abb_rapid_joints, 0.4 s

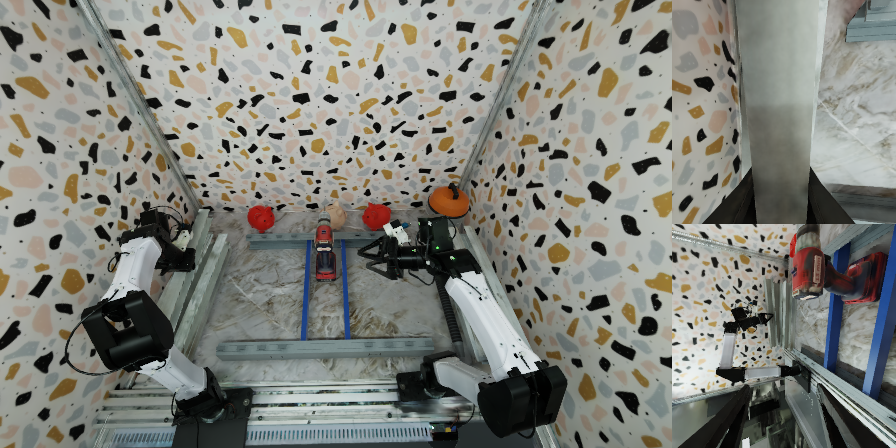R joints 7 63 62 -42 -57 47, 248 -133 306, 30 88 -37, -2 -38 -92, 68. L joints 18 97 86 -61 1 21, 363 419 171, 30 8 -95, -5 -99 -10, 35. Camera -144 -22 891, 67 -5 -74, -9 -100 -1
T_ROB_R: MoveAbsJ [6.6,63.0,62.0,-41.5,-56.9,47.0], vmax, fine, tool0;
T_ROB_R: g_MoveTo 68.3;
T_ROB_L: MoveAbsJ [17.6,97.1,86.4,-61.0,0.6,21.5], vmax, fine, tool0;
T_ROB_L: g_MoveTo 35.4;

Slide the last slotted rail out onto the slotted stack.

T_ROB_R: MoveAbsJ [6.6,63.0,62.0,-41.5,-56.7,47.0], vmax, fine, tool0;
T_ROB_R: g_MoveTo 68.4;
T_ROB_L: MoveAbsJ [17.7,96.4,77.9,-54.4,3.8,23.0], vmax, fine, tool0;
T_ROB_L: g_MoveTo 0.0;
